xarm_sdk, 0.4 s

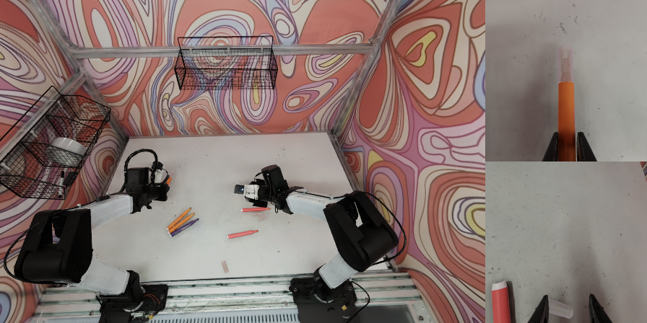R 339 -75 69, 46 59 -67, 87 -16 46, 36. L 385 273 51, 65 -14 -75, -18 -98 3, 14. Camera -86 -45 792, 63 -2 -78, -4 -100 -1
right.set_servo_cartesian([339.0, -74.8, 68.8, 145.6, -35.8, 101.5])
right.set_gripper_position(336)
left.set_servo_cartesian([385.0, 272.6, 50.9, 178.1, -41.7, -8.9])
left.set_gripper_position(129)

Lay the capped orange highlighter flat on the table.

right.set_servo_cartesian([348.9, -103.9, 72.7, 155.1, -38.9, 79.3])
right.set_gripper_position(337)
left.set_servo_cartesian([392.7, 306.2, 18.7, 179.6, -40.1, -0.4])
left.set_gripper_position(0)
